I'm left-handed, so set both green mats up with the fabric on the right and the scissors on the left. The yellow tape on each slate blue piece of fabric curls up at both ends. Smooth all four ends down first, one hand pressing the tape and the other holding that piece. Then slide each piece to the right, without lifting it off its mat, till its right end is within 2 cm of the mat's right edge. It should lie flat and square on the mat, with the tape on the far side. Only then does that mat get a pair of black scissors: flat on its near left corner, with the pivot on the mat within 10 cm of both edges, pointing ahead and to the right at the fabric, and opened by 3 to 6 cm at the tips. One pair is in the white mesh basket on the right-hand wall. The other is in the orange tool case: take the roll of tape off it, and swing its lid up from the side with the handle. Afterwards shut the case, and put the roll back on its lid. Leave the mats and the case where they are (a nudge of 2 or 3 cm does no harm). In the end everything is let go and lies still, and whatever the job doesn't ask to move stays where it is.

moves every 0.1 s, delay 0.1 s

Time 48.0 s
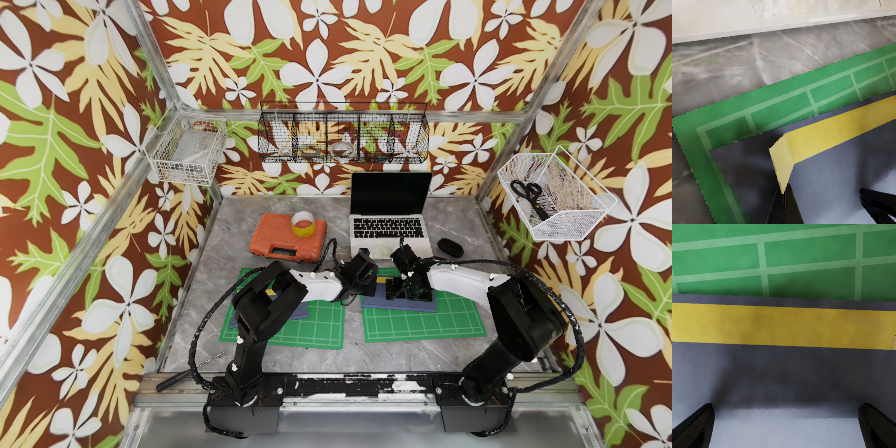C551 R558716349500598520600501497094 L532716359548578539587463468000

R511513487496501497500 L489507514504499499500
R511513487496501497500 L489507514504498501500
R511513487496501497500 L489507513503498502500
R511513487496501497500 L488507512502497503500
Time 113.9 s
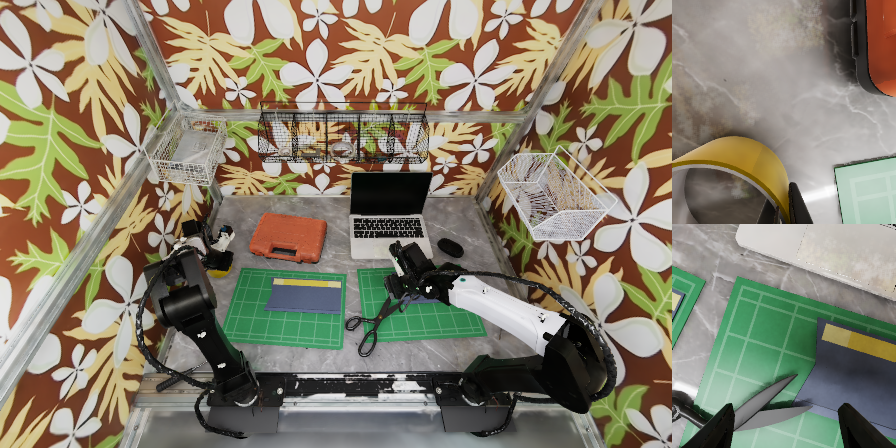C551 R548692349483588545593500536069 L406712376510592538597498478008

L504496506503503499493
L504496505502503499493
L504497504502503499493
L503497504502502499493
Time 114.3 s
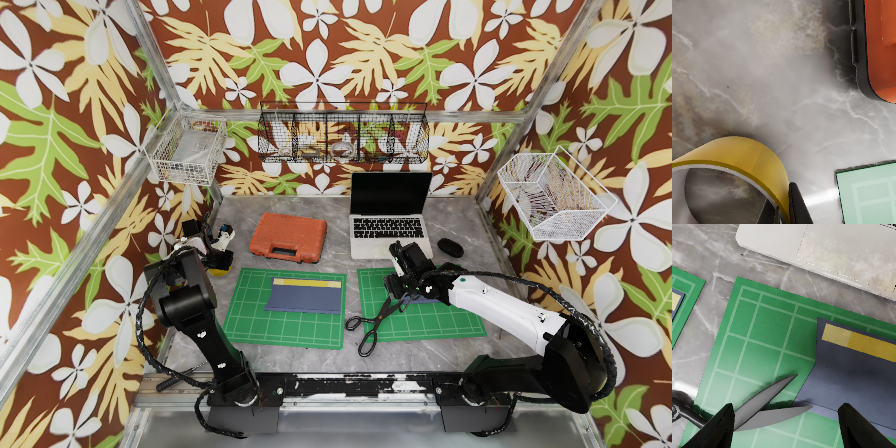C551 R548692349483588545593500536069 L406712377510592539597499477008

L502497503
L501497503
L500497502
L500498501
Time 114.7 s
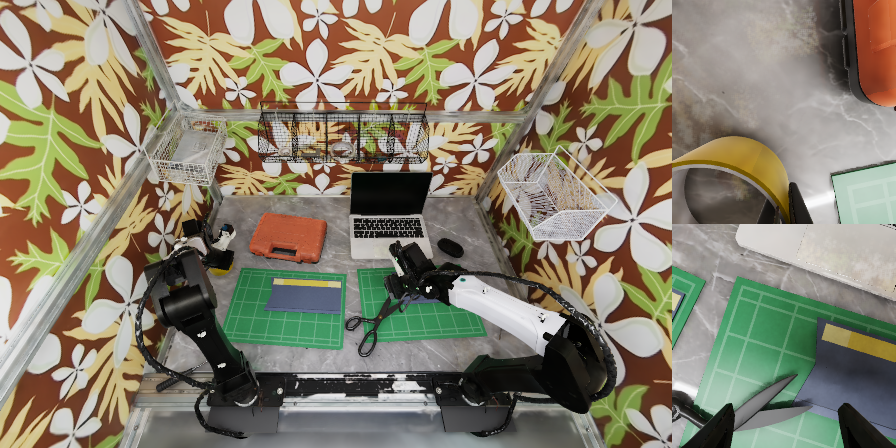C551 R548692349483588545593500536069 L407712377512591540597498475008

L499498501
L499498501
L499498501
L499498501
L499498501
L499498501
L499498501
L499498501
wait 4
R488500506503498501500 L500499499500500500540
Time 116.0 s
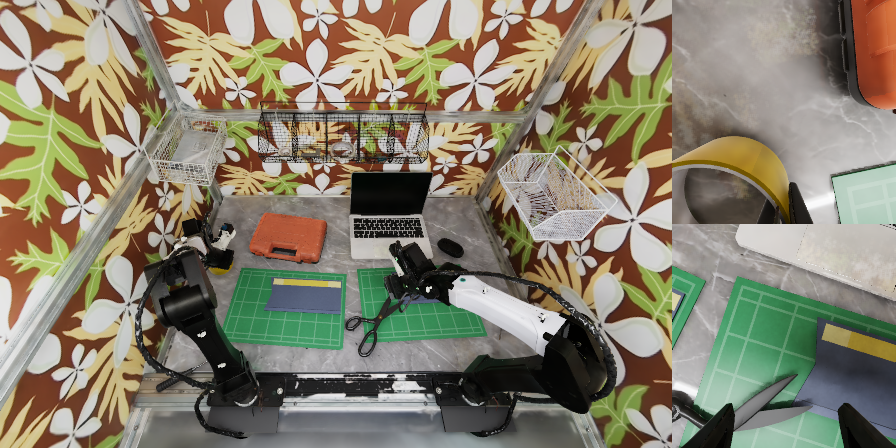C551 R548692349483588545593500536069 L407712377512591540597498475008

R477501511505495503500 L500499500500500500540
R455502523510492506500 L502484498504500502540
R436501532514488508500 L504468497508501504540
R423497540518486511500 L517457499505498505540
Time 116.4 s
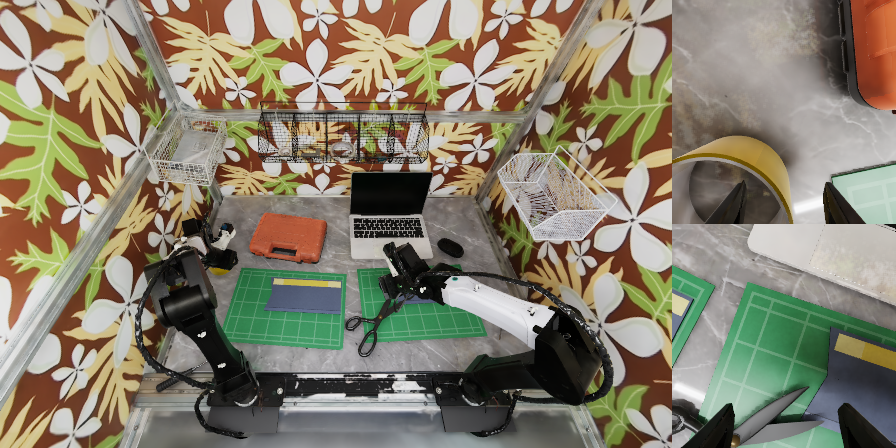C551 R542696350480587546592500540069 L407710378511590541597499475061

R417489546522485513500 L530455502501496505524
R415483549524485516500 L553473509490492502507
R413481549525485516500 L565489513480488500500
R422481543523486515500 L552504512480486499500
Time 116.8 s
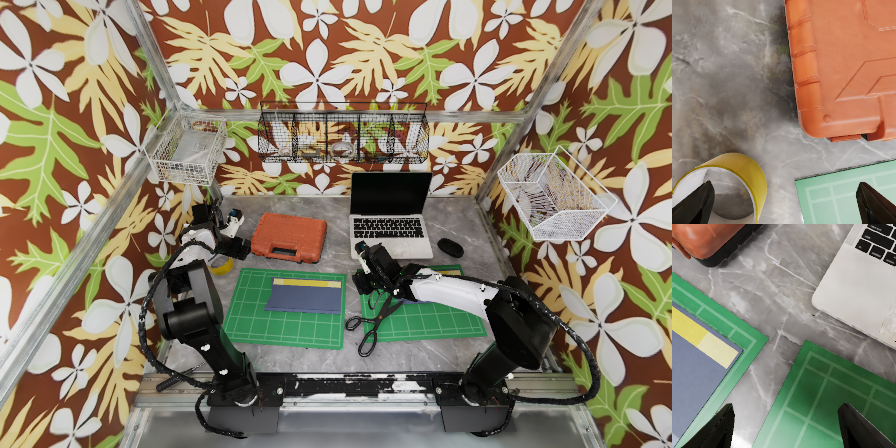C551 R523700359468580551586501551069 L416696382508588547596506473094

R430480537520487514500 L532520506481486499500
R447479528516490512500 L509528495484487500500
R457479522514492510500 L498525495488489502500
R471481514510495507500 L497515496493492502500
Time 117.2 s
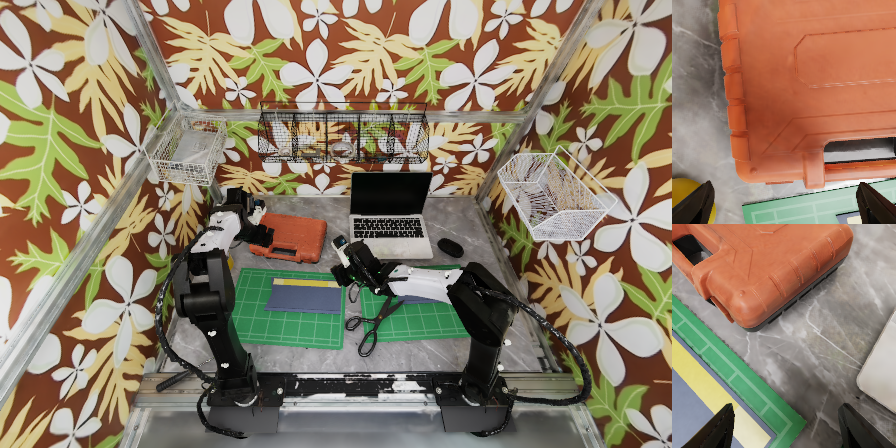C551 R503701369454567559579500561069 L433696389507593535598501478094

R479484509507496506500 L497509497496494502500
R485486506505497504500 L496508496496496502500
R487488505505498504500 L496508496496496502500
R488489505504498503500 L496508496496497502500
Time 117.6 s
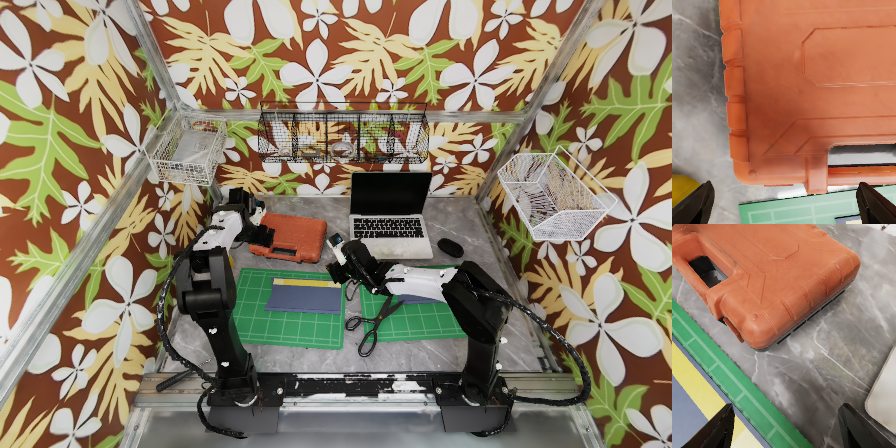C551 R500699371451563560577500563069 L433697390506594534598501481094

R488490505504498503500 L496508496496497502500
R490491504503498503500 L497508496496498501500
R494495502502499502500 L498506497497498501500
R497499500 L499503498
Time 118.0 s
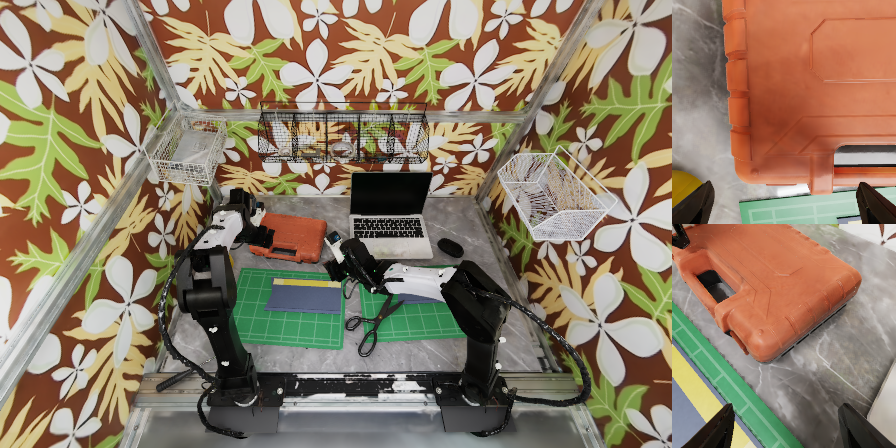C551 R498697372448560561576500564069 L433699389504595531599501483094

hold
hold
hold
hold
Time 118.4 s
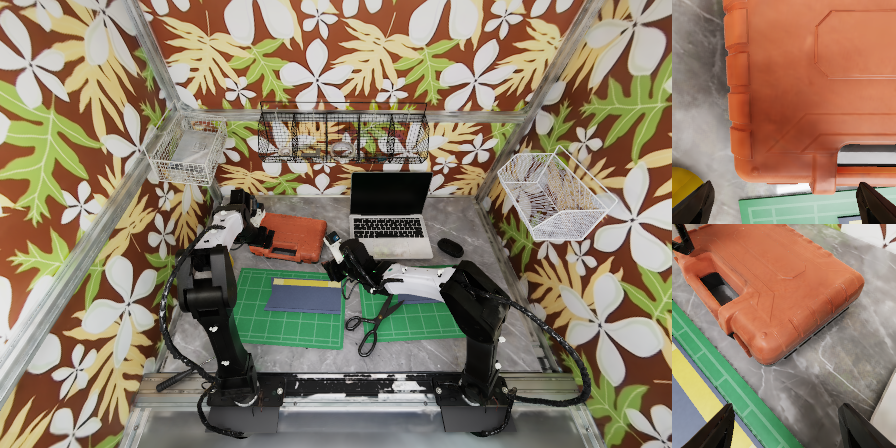C551 R497697372448559561576500565069 L432699389503595530599502484094

hold
L500504502
L500510503498501499500
L500517504497501499500
L500521505496501499500
L500521502496501499500
L500517503497501500500
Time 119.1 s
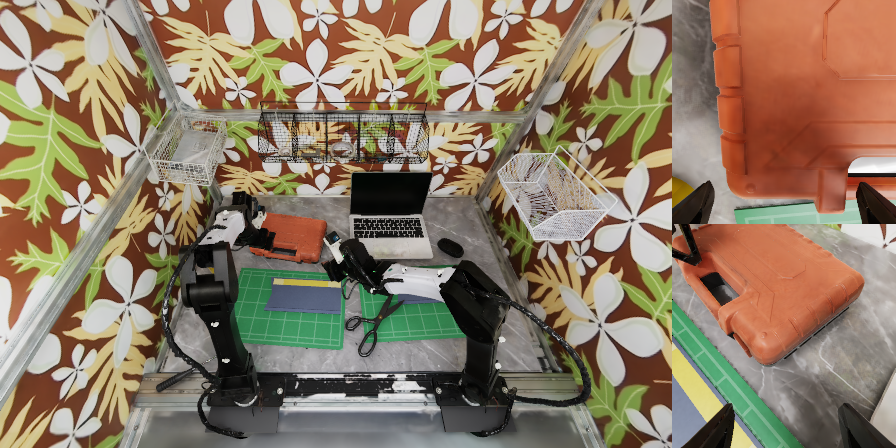C551 R497697372448559561576500565069 L432704389504596526599500484094

L500512503
L500509503499501500500
L500505503
L500504503
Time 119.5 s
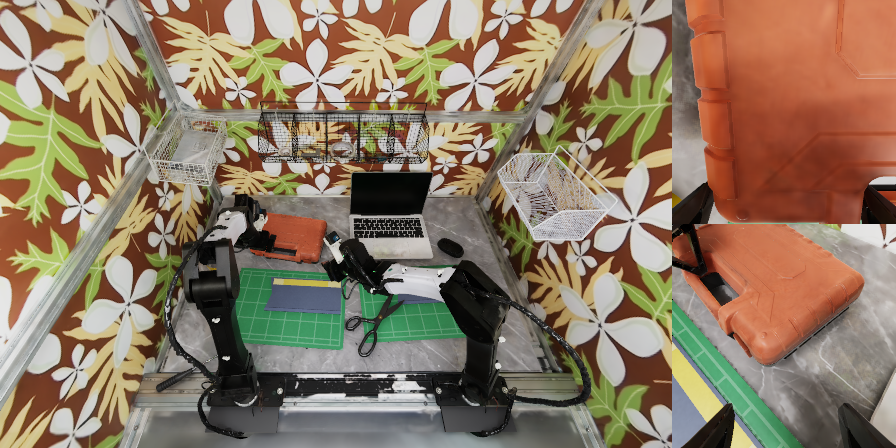C551 R497697372448559561576500565068 L432708389504597523599500484094

L500503502
L500502501
hold
hold
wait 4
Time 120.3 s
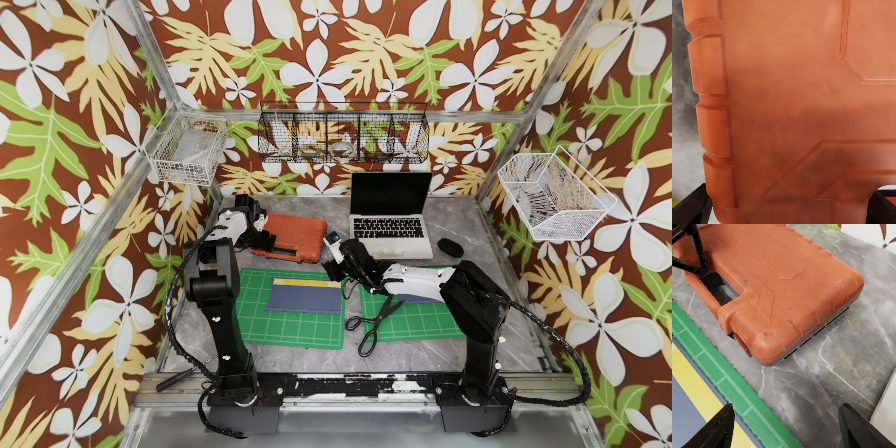C551 R497697372448559561576500565068 L432709389504597523599500484094

R500499503505497498500 L500501500500500500495
R499499506511494495500 L500500500500500500495
R498498511521488491500 L500500500500500500492
R498500514529484487500 L500500500500500500492
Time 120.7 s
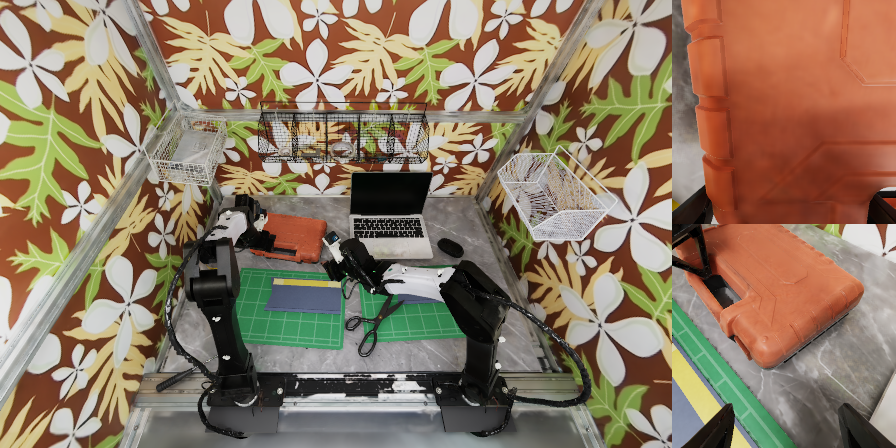C551 R496695373446557563574495567068 L432709390504597523599500484089

R500504516534481484500 L500498499498500500492
R500504516536480483500 L501495499496500501492
R501499519538480483500 L501489499493500501492
R500494519540479484500 L501483499490500502492
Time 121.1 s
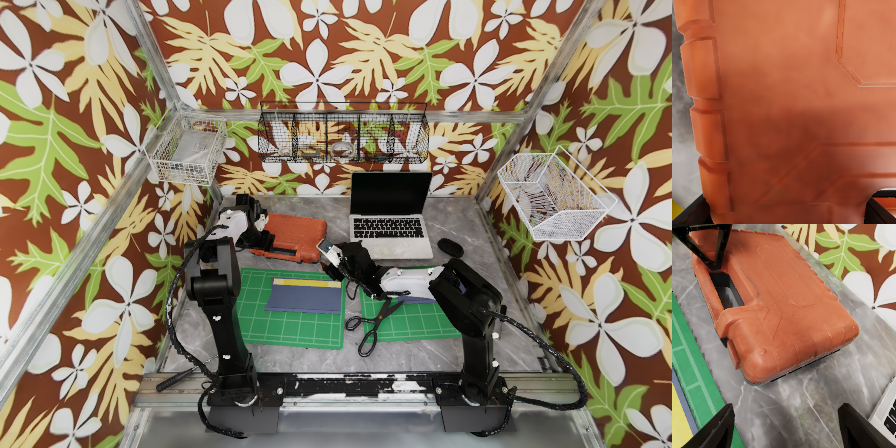C551 R494697377441545567558465574068 L433709390504598521599499483081

R498492518541478484500 L501478500489499502495
R498493516541478484500 L501476501489499502506
R498494514541477484500 L502474502490499502500
R497494513541477484500 L502472504490499502500
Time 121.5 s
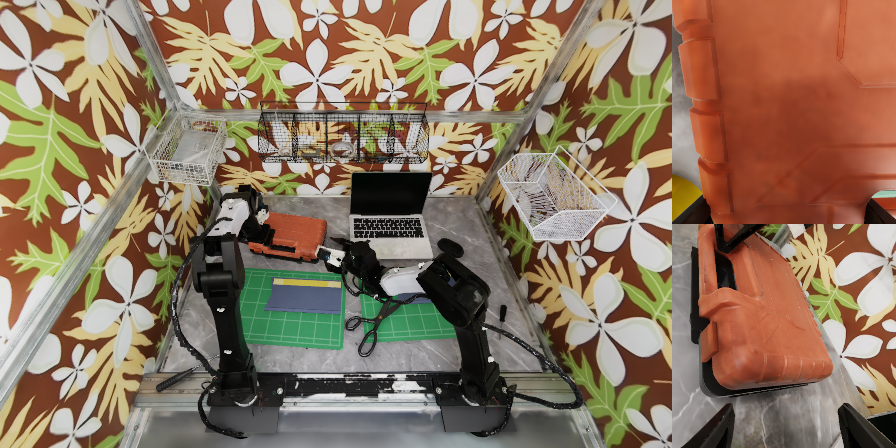C551 R494696383434531568538436567068 L432705390502599510599499483080

R496492510537479486500 L502474503492499501500
R495489509533482488500 L502476503495499501500
R495487505526485492500 L502482501
R496489503520488494500 L502485501
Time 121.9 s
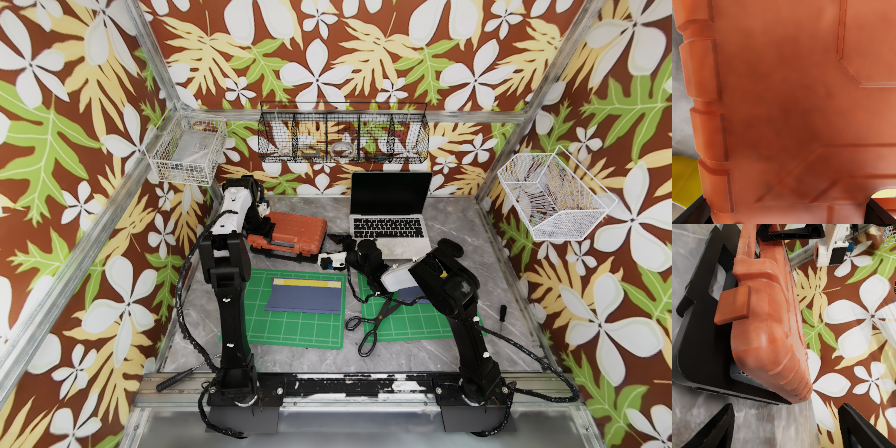C551 R493696387423519561514411544068 L432699392500600498598499482080

R499495501513493496500 L502487501
R501500500507496498500 L502487501
R502502500504498499500 L502488501
R503503501 L502488501
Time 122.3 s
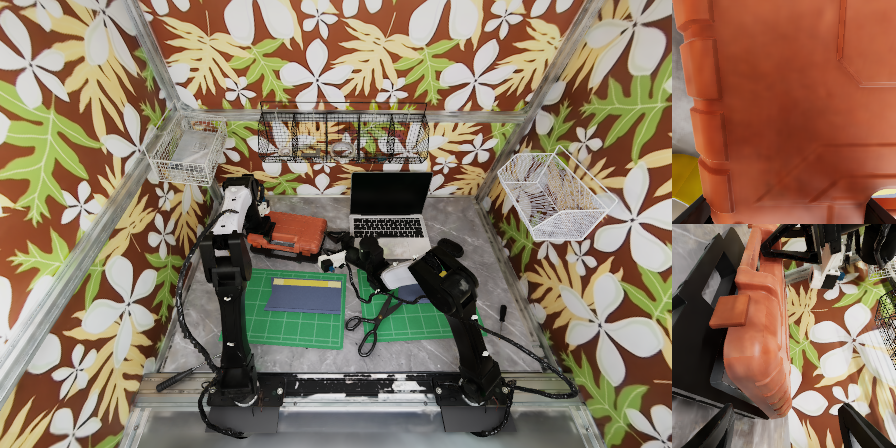C551 R491693388419514557508406533068 L432699392500600497598499482080

R503503501 L502488502
R504503502 L502489502
R503503501 L502490501
R502502500 L502493500
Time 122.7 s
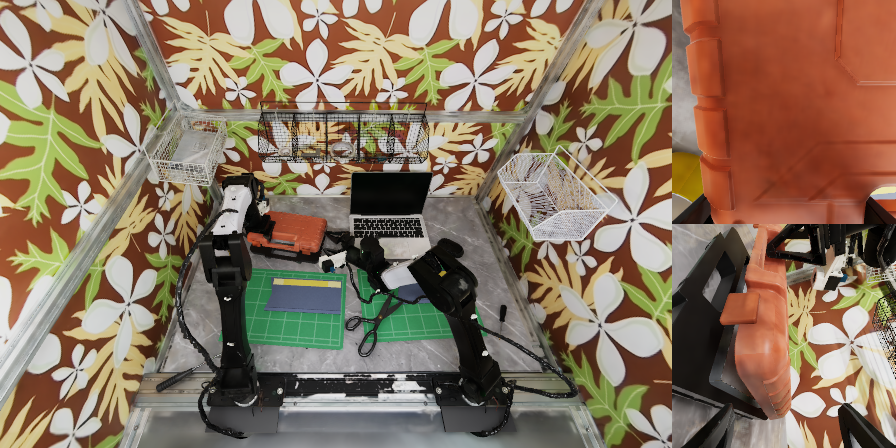C551 R492694388419513557507405531068 L433698392500600498599500483080

R501503499 L502495499
R501503499 L501495500
R501503499 L501495500
R501503499 L502495499
R501503499 L501495499
R501503499 L501496499
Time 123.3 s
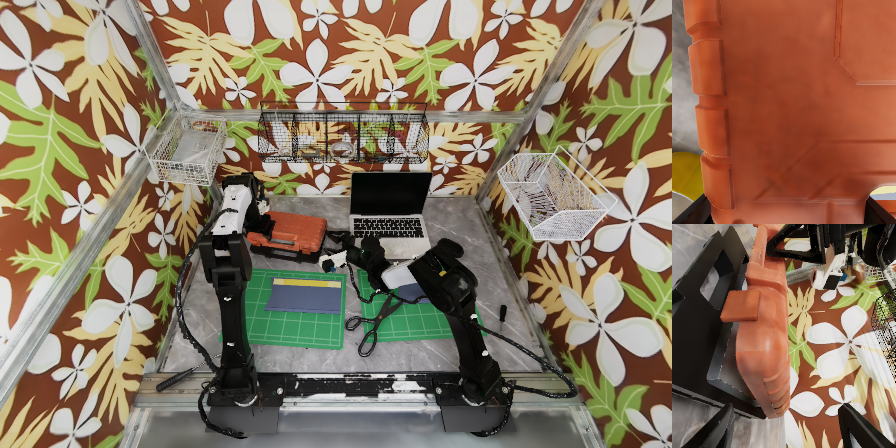C551 R492693388419512557508405531068 L433697392500600499599500483080

R501503499 L501497499
R500502499 L501498499
hold
hold
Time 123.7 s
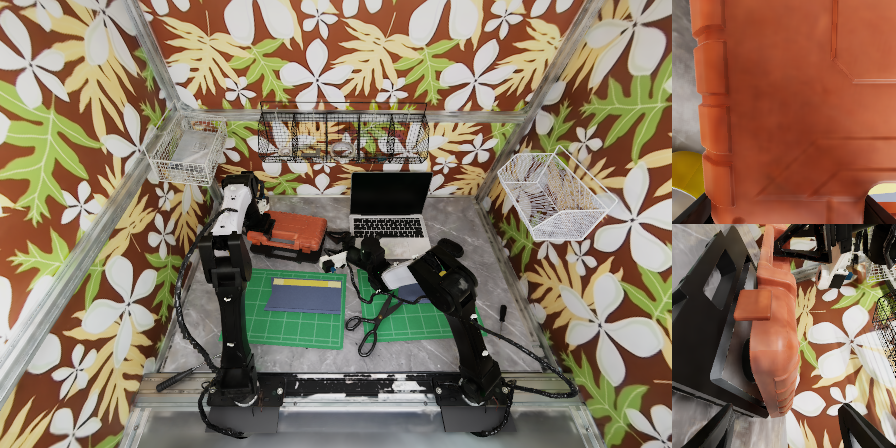C551 R492694388419512557507405531068 L433696393500600500599500483080

L501501498
hold
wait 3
R493508505498500499500
R486516511496500499500
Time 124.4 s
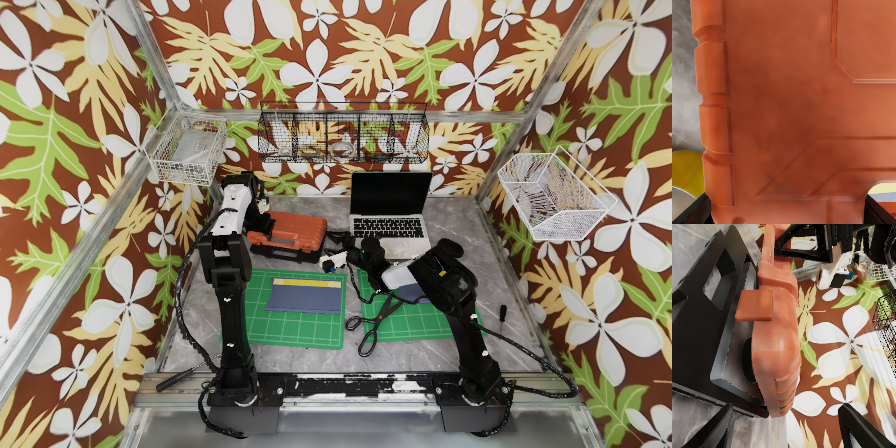C551 R492694388419513557507405531068 L433696393500600500599500483080

R480515517496500499500
R477507519
R477497517
R476493515
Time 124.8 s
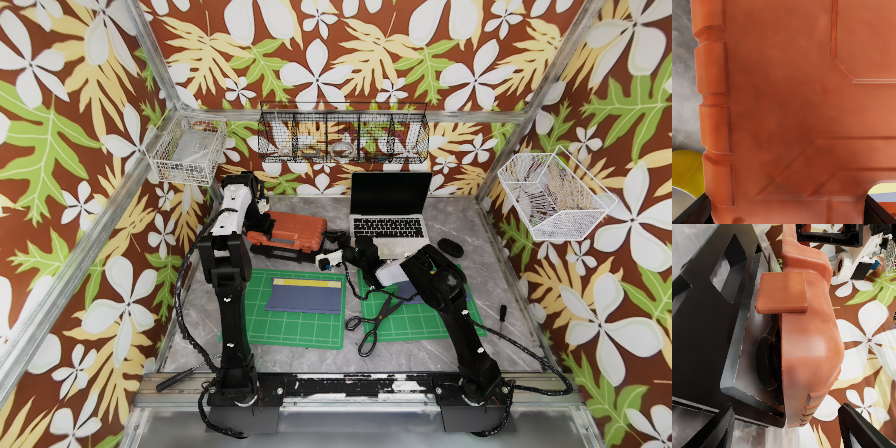C551 R489700392419516557506406535068 L433696393500600500599500483080

R477494513500500501500
R478497512
R482494509500501501500
R484489508
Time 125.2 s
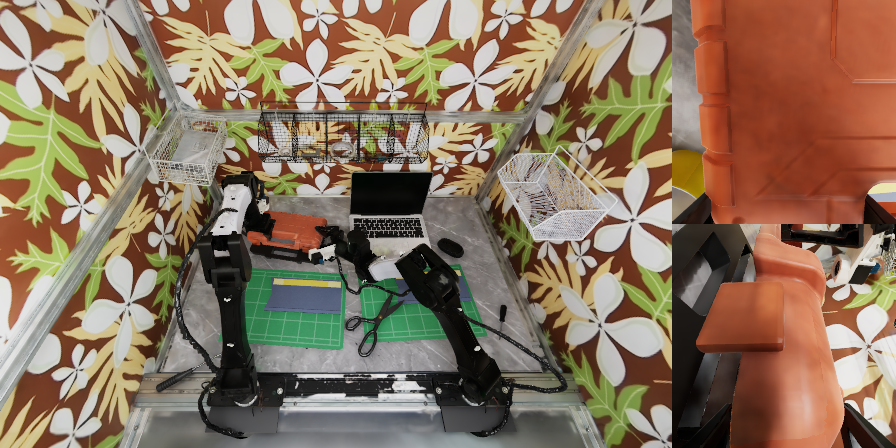C551 R482699397419515556507406534068 L433696393500600500599500483080

R488489504
R491490503
R494494501
R494495501
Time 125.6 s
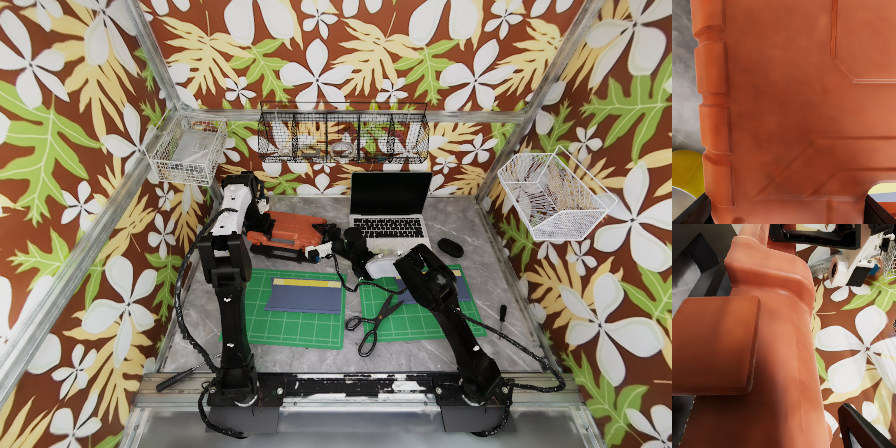C551 R480697399419514557507406534068 L433696393500600500599500483080

R494494501
R494493501
R495494500
R497497500
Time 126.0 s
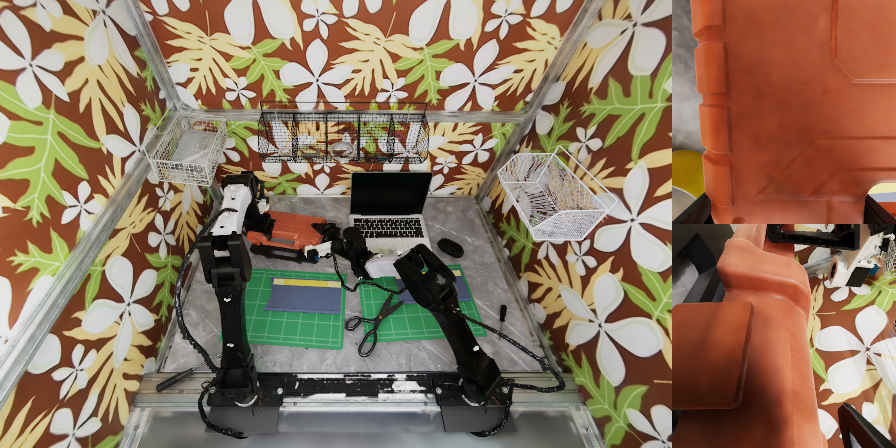C551 R480697399419514557507406534068 L433696393500600500599500483080

hold
hold
hold
R500500500501500501480 L500501499499500500515
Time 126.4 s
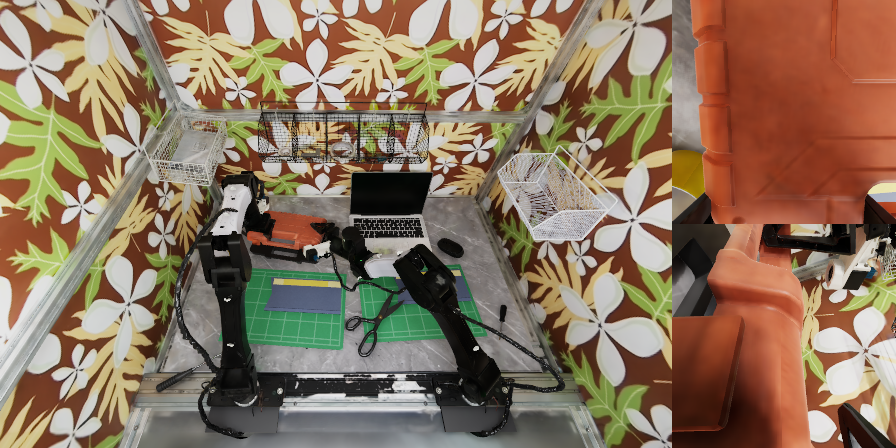C551 R479696399419514557508406534068 L433696393500600500599500483080

R500500500501500501480 L500501499499500500515
R500500500501500501489 L499501500499500500510
R501493501 L495502503500501503500
R501490502 L495502503501501503500
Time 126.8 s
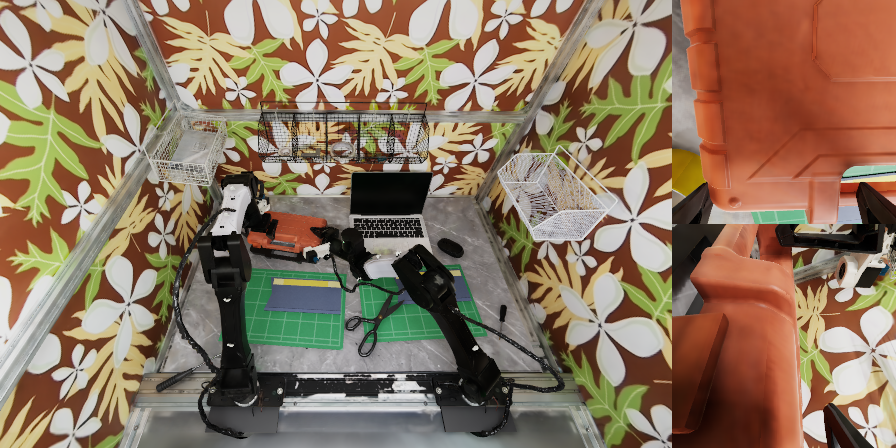C551 R479698398419516557507407535049 L434695392503600499599497484094

R501490502 L495502503501501503500
R501491502 L495493502500501503500
R501491501 L495484501501500503500
R501491501 L497479489503491503500
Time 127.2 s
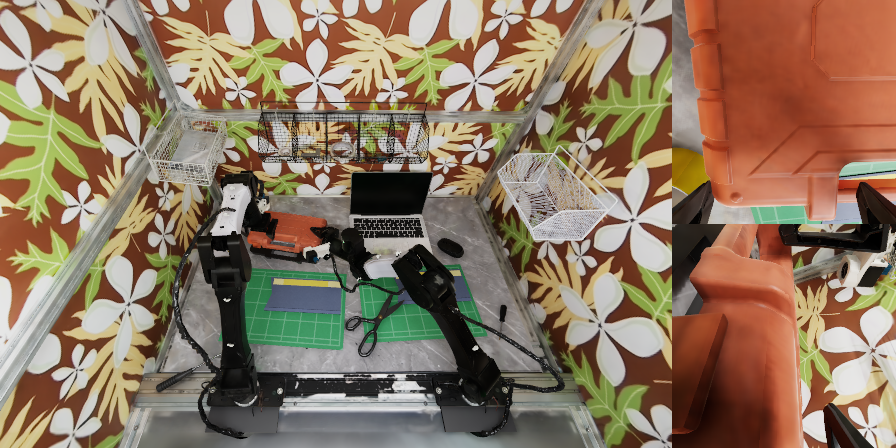C551 R479698398419515557507407535049 L434693392503600501599497484094

R500492501 L498485473503482502500
R500493500 L499490464504473502500
R500494500 L499486473510468502500
R501491501499500502500 L499489486513462501500
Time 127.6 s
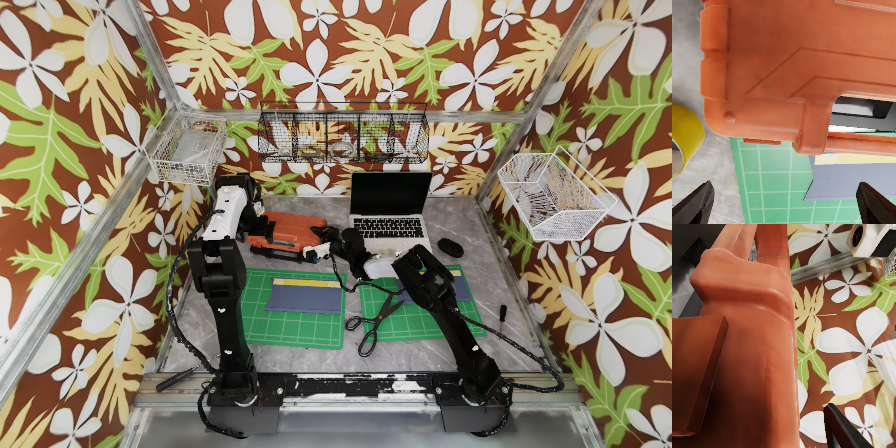C551 R479697398419514557508406534049 L435688381503600500600497500094

R501489503497500504500 L499496491512458500500
R502485505492501508500 L499501496509451497500
R502482508488501511500 L499503498508446495500
R504478514484501517500 L499502501508445494500
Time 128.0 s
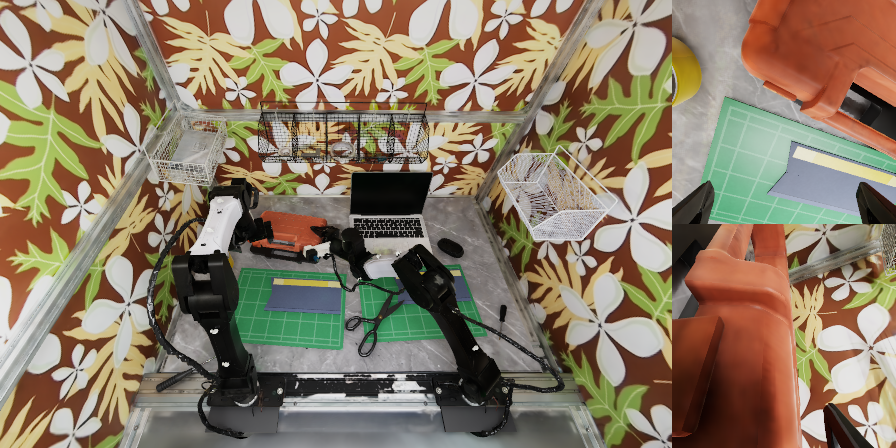C551 R479697399419514557511408538049 L436684374502600509592495539094

R506474519481502522500 L500502500507447493500
R508473525479503526500 L500501502506454494500
R509475528478504528500 L500501503505460494500
R511480530479506528500 L500503503504470496500
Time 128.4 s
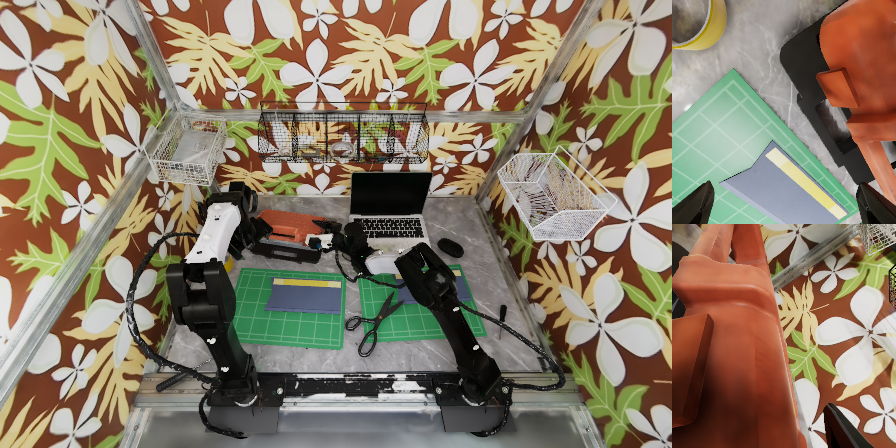C551 R479691403418508556529420553049 L436684373501599515563488577094

R511487530480507526500 L500504502503477497500
R511495527481507523500 L500504502502486498500
R511498527483508521500 L500504503502491499500
R512499527485508519500 L499504503501495500500
